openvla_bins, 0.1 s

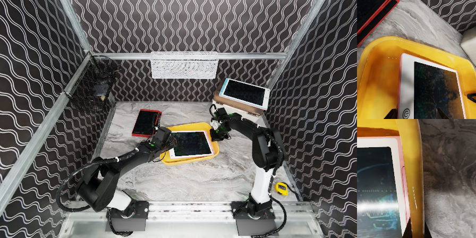R 219 131 962, -21 54 81, 97 0 26, 7. L -44 136 889, 32 0 95, 84 -46 -28, 57. Camera 882, 0 -62 -78

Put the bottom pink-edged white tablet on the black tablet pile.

128 128 128 128 128 128 0 129 126 125 129 139 122 139
